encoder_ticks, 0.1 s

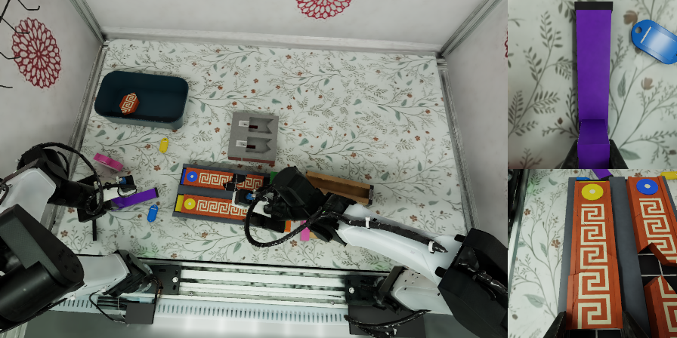R joints 53 90 42 -2 -24 -22, 171 41 79, 4 73 -69, 100 -7 -1, 45. L joints 39 87 43 -50 12 107, 182 407 31, 9 -22 -97, -93 -37 0, 20. Camera 25 37 800, 34 0 -94, 5 -100 2
2651,3077,2529,2025,1776,1798,45,2496,3035,2537,1473,2188,3267,20

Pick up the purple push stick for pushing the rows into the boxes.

2656,3088,2544,2010,1787,1794,30,2497,3035,2537,1473,2188,3267,4
